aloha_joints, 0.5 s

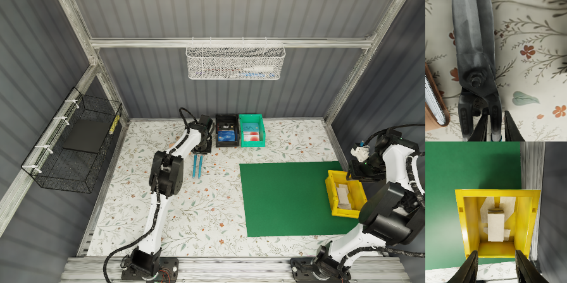R joints -33 99 87 -72 -2 -25, 289 -479 144, 10 -1 -99, -13 -99 0, 40. L joints -20 142 123 -56 -4 -15, 511 134 19, 26 1 -97, -7 -100 -2, 21. Camera -108 61 900, 61 2 -79, 0 -100 -2
[-0.341, 2.485, 2.144, -0.984, -0.079, -0.268, 0.22, -0.572, 1.721, 1.520, -1.263, -0.038, -0.433, 0.42]

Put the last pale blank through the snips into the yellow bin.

[-0.342, 2.488, 2.141, -1.001, -0.068, -0.262, 0.21, -0.572, 1.721, 1.520, -1.263, -0.038, -0.433, 0.41]
